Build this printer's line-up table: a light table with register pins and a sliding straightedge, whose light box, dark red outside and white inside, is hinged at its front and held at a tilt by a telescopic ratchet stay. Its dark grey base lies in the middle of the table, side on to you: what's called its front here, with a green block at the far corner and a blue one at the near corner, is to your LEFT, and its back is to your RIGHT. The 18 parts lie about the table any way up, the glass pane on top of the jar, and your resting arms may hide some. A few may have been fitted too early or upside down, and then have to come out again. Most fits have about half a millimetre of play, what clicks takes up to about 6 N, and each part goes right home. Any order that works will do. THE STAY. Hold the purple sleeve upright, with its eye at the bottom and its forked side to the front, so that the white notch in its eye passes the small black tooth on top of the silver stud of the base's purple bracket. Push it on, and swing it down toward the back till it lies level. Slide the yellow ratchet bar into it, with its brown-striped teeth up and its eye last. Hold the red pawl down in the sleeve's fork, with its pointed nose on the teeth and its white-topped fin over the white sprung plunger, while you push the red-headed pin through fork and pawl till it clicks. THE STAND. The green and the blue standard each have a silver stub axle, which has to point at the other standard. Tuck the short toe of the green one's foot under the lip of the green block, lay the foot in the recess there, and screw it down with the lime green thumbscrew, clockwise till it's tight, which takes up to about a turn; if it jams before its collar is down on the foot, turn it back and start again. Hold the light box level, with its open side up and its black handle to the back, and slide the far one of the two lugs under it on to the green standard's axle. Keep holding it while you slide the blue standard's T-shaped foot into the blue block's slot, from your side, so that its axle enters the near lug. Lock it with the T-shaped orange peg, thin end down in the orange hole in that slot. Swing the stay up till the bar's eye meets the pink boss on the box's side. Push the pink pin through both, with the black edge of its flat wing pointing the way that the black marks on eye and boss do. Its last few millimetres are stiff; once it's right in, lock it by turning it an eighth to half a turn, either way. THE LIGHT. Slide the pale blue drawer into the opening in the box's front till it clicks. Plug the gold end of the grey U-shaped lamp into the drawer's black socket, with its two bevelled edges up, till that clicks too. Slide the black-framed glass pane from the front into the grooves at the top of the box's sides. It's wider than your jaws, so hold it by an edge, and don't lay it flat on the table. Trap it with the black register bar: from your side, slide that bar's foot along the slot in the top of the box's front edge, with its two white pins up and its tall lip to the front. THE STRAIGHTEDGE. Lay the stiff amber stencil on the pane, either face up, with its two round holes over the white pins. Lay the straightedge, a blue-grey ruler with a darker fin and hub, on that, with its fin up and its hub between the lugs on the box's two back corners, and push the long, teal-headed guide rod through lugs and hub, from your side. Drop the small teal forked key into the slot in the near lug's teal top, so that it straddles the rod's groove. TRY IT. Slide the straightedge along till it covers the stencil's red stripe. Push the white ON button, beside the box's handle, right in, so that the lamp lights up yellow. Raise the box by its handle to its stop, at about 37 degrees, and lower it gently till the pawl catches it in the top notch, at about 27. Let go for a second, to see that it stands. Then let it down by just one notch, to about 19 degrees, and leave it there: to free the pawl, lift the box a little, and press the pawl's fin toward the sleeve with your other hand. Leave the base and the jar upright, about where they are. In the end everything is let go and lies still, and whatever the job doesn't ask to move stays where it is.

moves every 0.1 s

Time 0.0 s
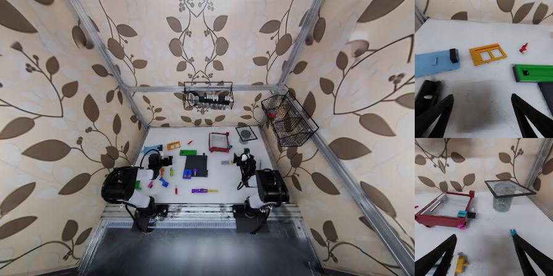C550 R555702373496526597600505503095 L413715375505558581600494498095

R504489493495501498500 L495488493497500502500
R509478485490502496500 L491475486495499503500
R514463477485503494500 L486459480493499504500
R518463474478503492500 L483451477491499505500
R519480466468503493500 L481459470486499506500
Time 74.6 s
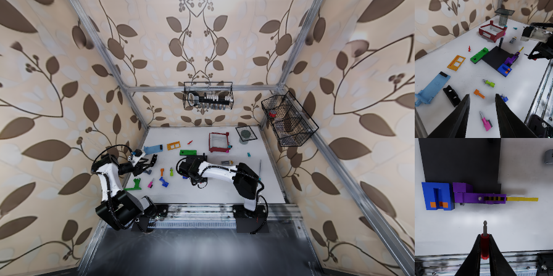C550 R485706326506597522600495497012 L407672339559558556568502426042

R567492521503509505490
R566499521503508505490
R564507521504507504490
R562512522504507505490
R558516522505506505490
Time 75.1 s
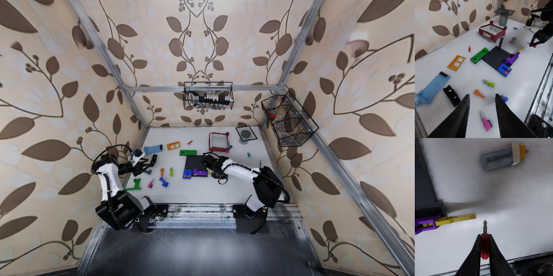C550 R518712333510598519598494479012 L407672339559558556568502426042

R555519524506505505490
R544516523506503504490
R536513523507501504490
R516503520507498504490
R502495515507496504490
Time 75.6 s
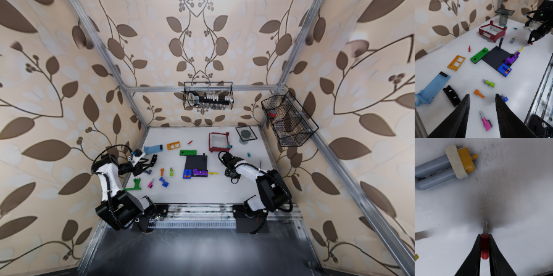C550 R538722338512598518595494470012 L407672339559558556568502426042

R493490513507496504490
R492490510506497504490
R494490507505498503490
R495490506505499503490
R496491505504499502490
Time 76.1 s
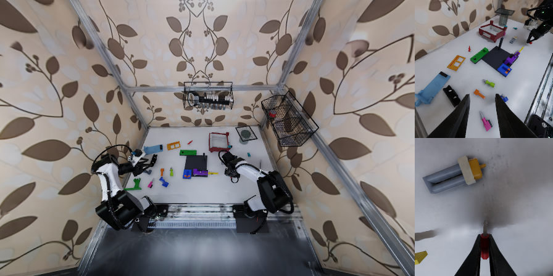C550 R536720340509597522596498472012 L407672339559558556568502426042

R497495504503499501490
R498498502
R498498502
R498499501
R499499501
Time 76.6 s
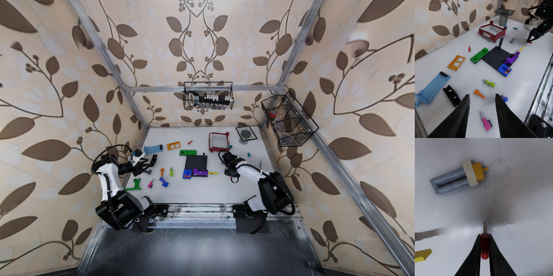C550 R536720340508597523596499473012 L407672339559558556568502426042

hold
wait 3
R500504501
R499509501
R499512501
R501513498
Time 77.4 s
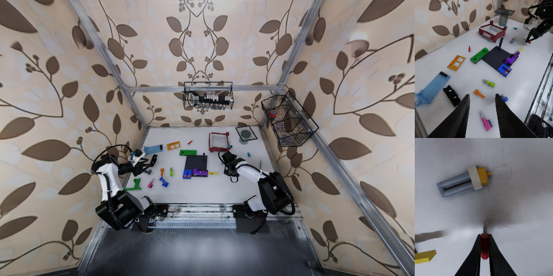C550 R535720342506596526596501473012 L407672339559558556568502426042

R503515496
R503516495
R503518495498500499490
R503519494
R503517495
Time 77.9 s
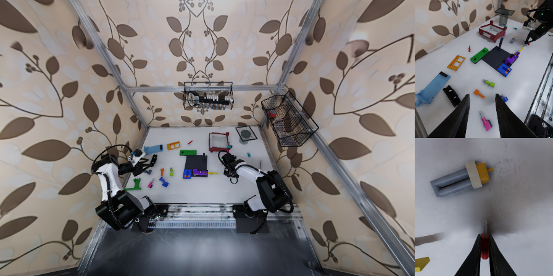C550 R535723342506596527596501473012 L407672339559558556568502426042

R502513496
R502510496
R503509495497500499490
R504510494497500498490
R504510493497500498490
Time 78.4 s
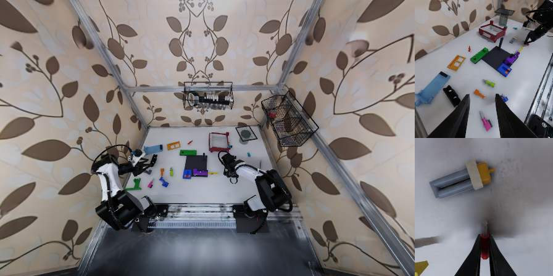C550 R535724342506596527596502473012 L407672339559558556568502426042

R504508494497500498490
R502504497
R501502499
hold
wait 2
R501500500500500500516 L507506511497501501491
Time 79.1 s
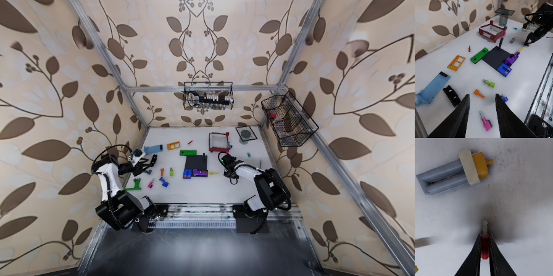C550 R535726341507597525596500474012 L407672339559558556568501426040

R501500500500500500516 L514512522493502502491
R500500500500500500513 L522520536489502504495
L522527545486500505500
R500490497 L523533556485496507500
R499479495 L523535564486494509500
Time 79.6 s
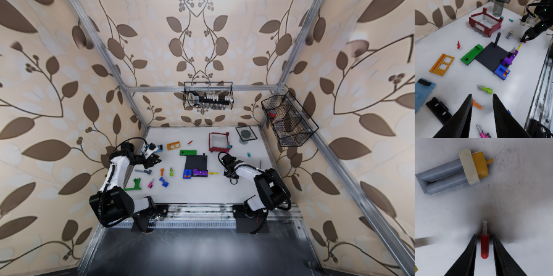C550 R535726340507597524597499474026 L419681351562569538560489421033

R499461492499498500500 L524533571489492512500
R498445493498497501500 L524528576493491514500
R502428495495491503500 L526527577496490514500
R508422490490486504500 L527528576497489514500
R512420485486481506500 L528528575499488513500
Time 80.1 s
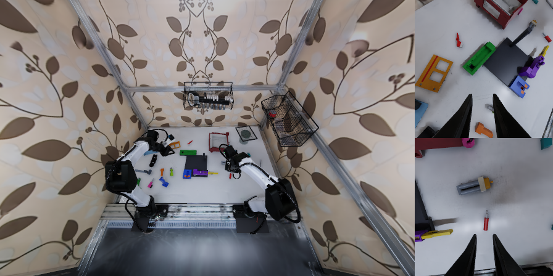C550 R535702342502597525598503482026 L433696376550582527564486424033

R514420480484478507500 L529529575500488513500
R512424475484475509500 L531528574502487511500
R510428473485474510500 L532528573504487510500
R509435473493471512500 L532529571506486509500
R507436474502470514500 L532528570507486508500
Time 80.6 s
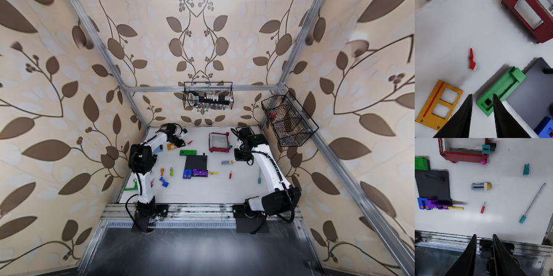C550 R542671342488598518599511506026 L448709402536588530573493432033

R507439476515466515500 L529524563507487506500
R506439480526463514500 L525521556508488504500
R506452482532460512500 L514511536506491503500
R504463486534458510500 L506504522505494502500
R503490490531459511500 L502499512504496501500
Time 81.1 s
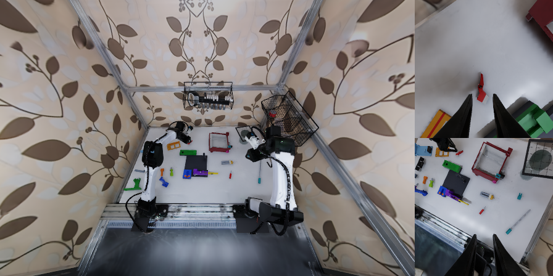C550 R552654336468587538589514544026 L455716416530589536579498439033

R501512493526460513500 L502498510504497501500
R500532495524465518500 L502499509504498501500
R499538498526471522500 L502499509504498501500
R498537501531478518500 L503499508504499501500
R498530505538484510500 L503500506503499500500
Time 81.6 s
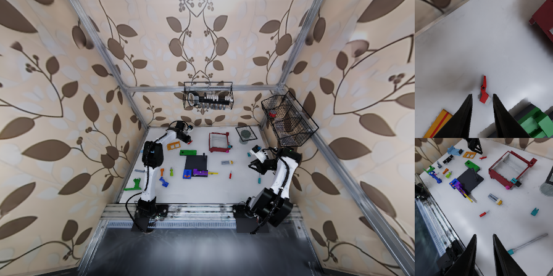C550 R558674331440570539568519571026 L455715418528588539580501441033

R496509508534489504500 L503502503
R496492509527493501500 L502502501
R496482510519496501500 L500502500
R495484506512499503500 L500502499
R495486503508500505500 L500502499
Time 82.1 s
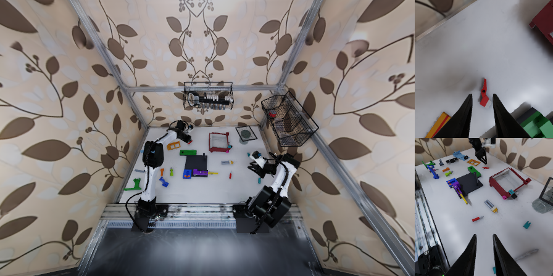C550 R558678333437561548561501579026 L455715419528587540581501441033

R494487502506501505500 L499502499
R495489501504501505500
R495492500502501504500
R496496499500501504500
R498498499
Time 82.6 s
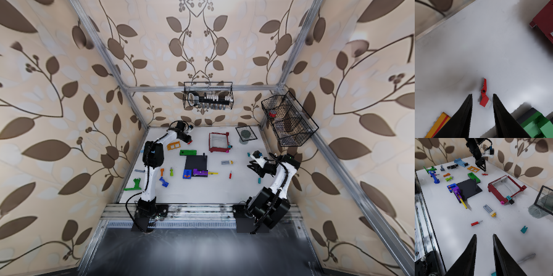C550 R557675333435556552562499579026 L455716419528587540581501441033

hold
hold
hold
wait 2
L501503498499502501500
L503506498499504501500
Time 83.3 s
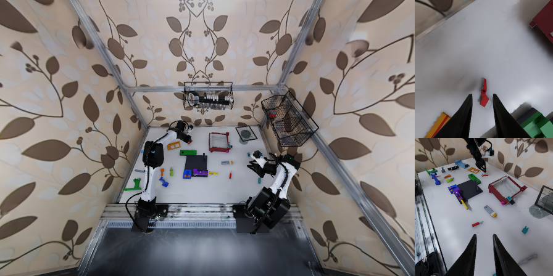C550 R556675333434555552562500579026 L455716419528587540581501441033

L505511501499504501500
L506515503499504500500
L508513506
L509509507
L509502508503502499500
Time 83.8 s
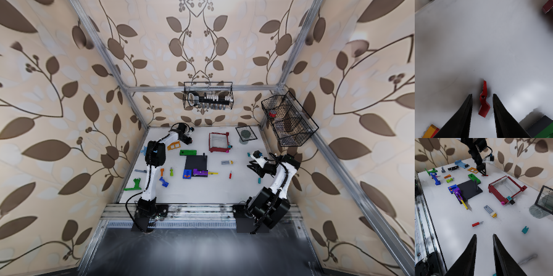C550 R556675333434555552562500579026 L456724419527589536580500439033

L509497507503502499500
L509496507503502499500
L508499508503502499500
L508502507503502499500
L508504506
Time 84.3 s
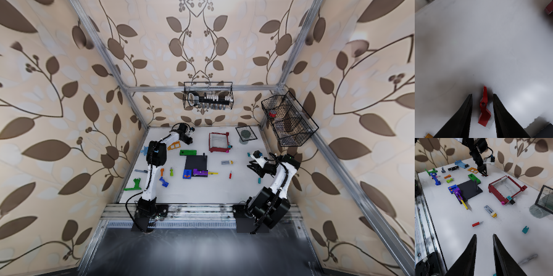C550 R557675333434555551562500579026 L457725420528589537579501439033

L507501506
L507499504
L506499503
L505499502
L505499502
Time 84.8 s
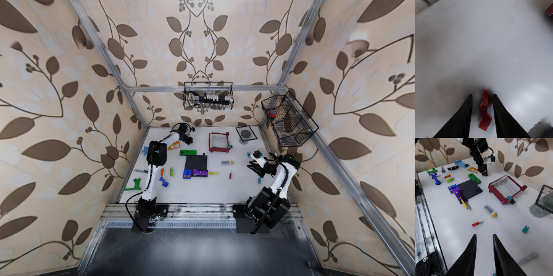C550 R557675333435556551562500579026 L457725421528588538579501439033

L505499502
L505499501
L504499500
L502499500
hold
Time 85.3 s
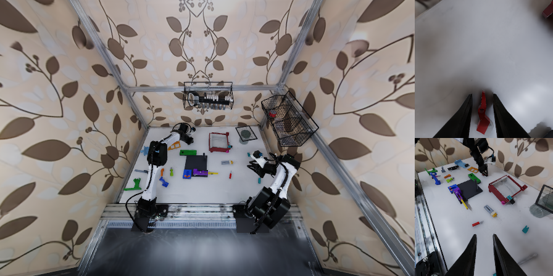C550 R557675333435556551562500579026 L459725422529588539578502438033

hold
hold
L500499501500499500467
L500499501500499500467
L499499500500499500488
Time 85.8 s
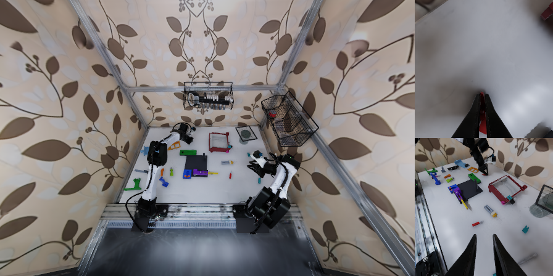C550 R557675333435556551562500579026 L459725422529587539578502438009

L499501499499499500492
L499501499499499500493
L499501499499500500493
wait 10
R489494500500492494500 L499488499
R477489501500484488500 L499474499
R467482501501477482500 L505455492499498494493
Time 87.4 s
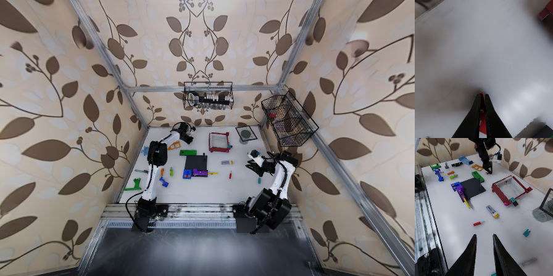C550 R553673333433560544553497585026 L459723421529588537578500437009

R464479501502476480500 L511439485499496488493
R466479500504478479500 L520424468495493478493
R467480501505479479500 L528407458494491469493
R467480502508480479500 L536400452491491464493
R468480503510481479500 L541402450489492462493
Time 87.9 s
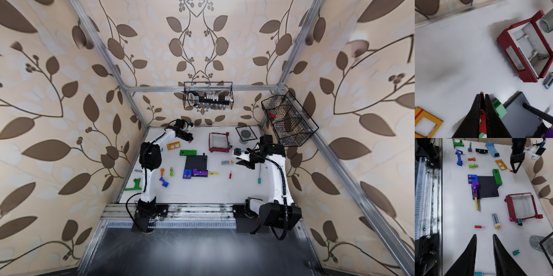C550 R537665333437574525516481597026 L466700409549581532580472447009

R467480506512482480500 L543409449485494462493
R466480507514482481500 L542416445481495462493
R462477510518482483500 L540416445479498464493
R459475512522482485500 L538414444478499465493
R454475520527482484500 L534418450480501470493
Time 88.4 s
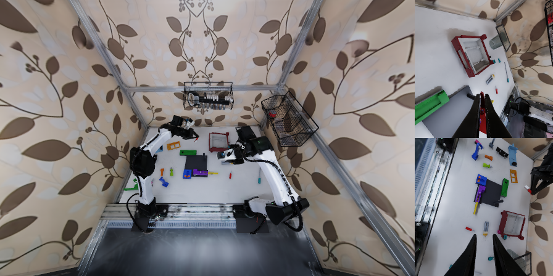C550 R520657333447582520479464591026 L480673391578561517562430465009

R451475527530482483500 L529426453481503474493
R446480542534483478500 L519447467488503482493
R445484555538485474500 L510463480494502488493
R446490565540488469500 L504471489500501492493
R450492570542490467500 L502474492503501494493
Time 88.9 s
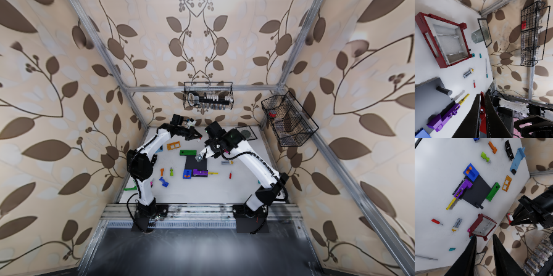C550 R496654347466586538443449564026 L486663382587550507550416479009

R459490564539492471500 L501475494505501495493
R466488557536494474500 L501476494506501496493
R482484538526496484500 L501478495506500497493
R491482524519498491500 L501484497505500498493
R499482512512499497500 L501494499
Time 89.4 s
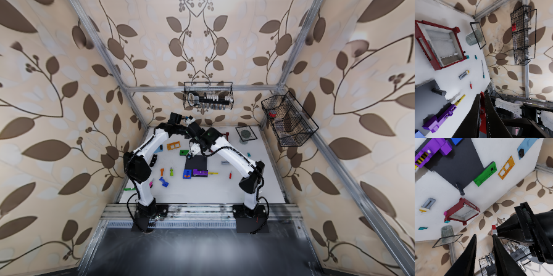C550 R487656362484579559425451545026 L486656381589546509546415474009

R497483508509499500500 L501503500
R495485506508499501500 L501507501
R495485505507499502500 L501507501
R495487503506499502500 L500507501
R496491501504499502500 L500506501
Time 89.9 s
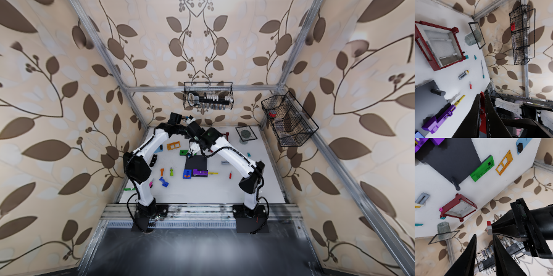C550 R486653364484575564424449541026 L487656380589545509546415474008

R498494500 L500505502
R500496499 L500504502
R501497499 L500504502
R501498498 L500504502
R501498498 L500504502
R501498498 L500503502
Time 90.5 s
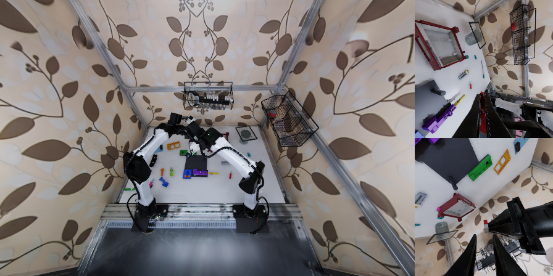C550 R485652364483574565424448540026 L487656380589546509546415474008

R502498499 L500504502
R501499499 L500503502
L500502501
hold
hold
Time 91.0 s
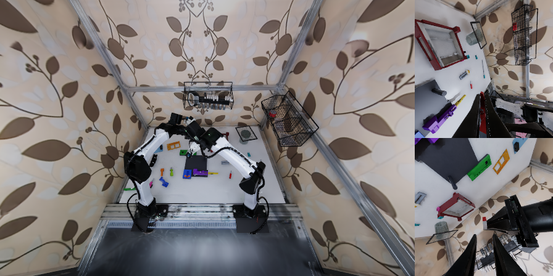C550 R485652364483574565425447540026 L487657381588546509547415475008

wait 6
R500501502495498497500
R500501504491495495500
R499507508490495495500
R500523509488495492500
R502534509488496491500
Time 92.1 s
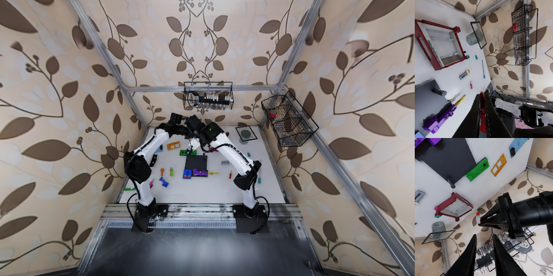C550 R484648366480577561423450538026 L487657381588546509547415475008

R499532509491497493500
R499528508494498495500
R498522507496499497500
R498523508497500497500
R497519510
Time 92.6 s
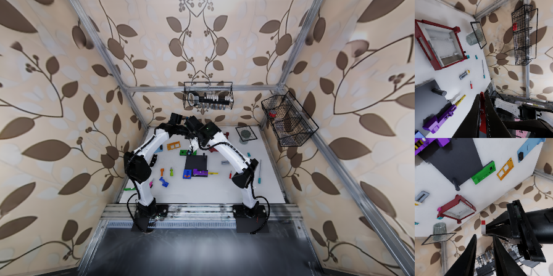C550 R484653367483580557420455539026 L487657381588546509547415475008

R497519511
R498517512
R498518512
R499514510
R499512508
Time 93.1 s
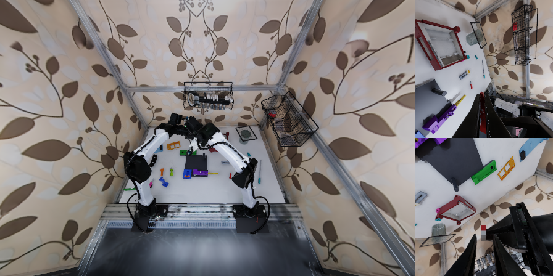C550 R484656369483580557420455539026 L487657381588546509547415475008

R499511506
R499512506
R500512505
R500512505
R500510505
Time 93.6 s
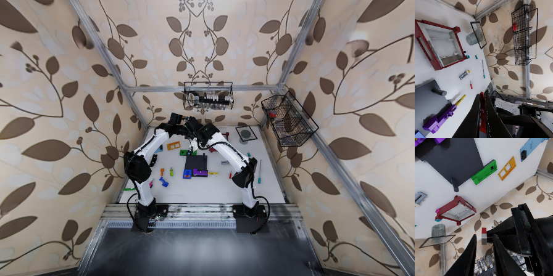C550 R484657370483581557420456540026 L487657381588546509547415475008

R499506503
R499505502
R498505501
R499505501
R499504501
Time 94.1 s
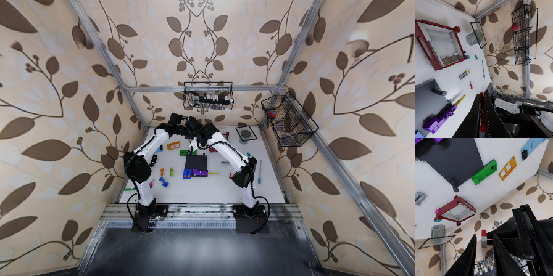C550 R484658370483581556420456540026 L487657381588546509547415475008

hold
hold
hold
hold
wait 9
R501499499500500500474
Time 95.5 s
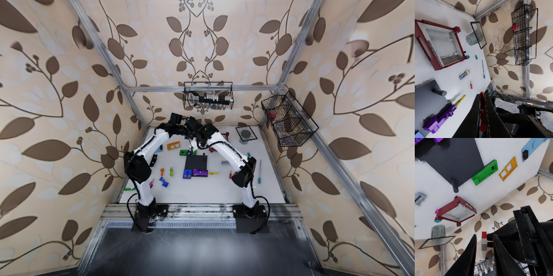C550 R484659370484581556419456540018 L487657381588546509547415475008

R501499499500500500474
R501499499500500500491
R500498500500500501494
R500499500500500501493
R500499500500500501493
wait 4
R508495490498507509493 L500499500500500500516
R516491480497515518493 L500499500500500500516
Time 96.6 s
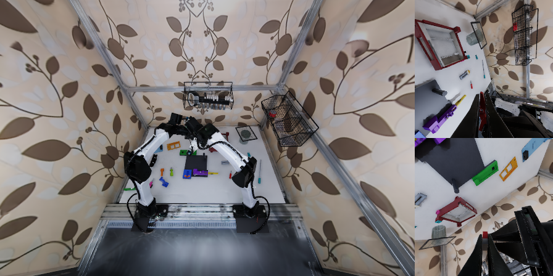C550 R485660369483582555421456543007 L487657381588546509547415475016

R527485466494524529493 L500499500500500500512
R531473460494531538493
R532467458493535544493 L490494499
R531470459491536546493 L479489497
R538482459484537544493 L475491490500499504500
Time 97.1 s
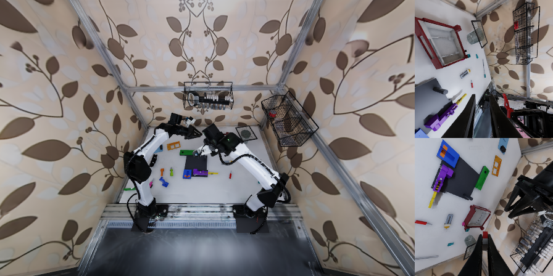C550 R500653351469577555466437569007 L485658380588548508548416475023

R543491459478537541493 L474492483500498509500
R552506466472532530493 L497510470502497518500
R558520469467526519493 L519532463503495526500
R554532475466517513493 L537552458505492531500
R546539476468510511493 L541564461507489534500
